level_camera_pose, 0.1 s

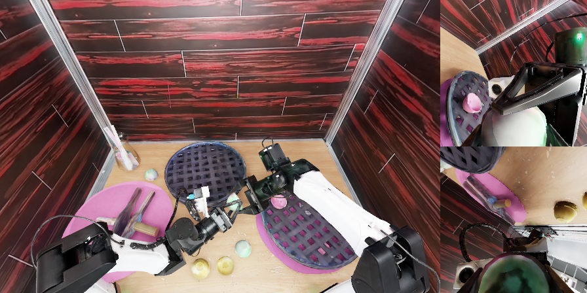R 31 588 333, -79 62 -4, 42 49 -76, 59. L 32 588 327, 77 -10 63, 24 -87 -43, 59. Camera 796, -2 71 70, 100 3 0
R508647333421562496542549424059 L508647332577490563524413457059

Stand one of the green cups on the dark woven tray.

R508647333421562496542549424064 L508647332577490563524413457058
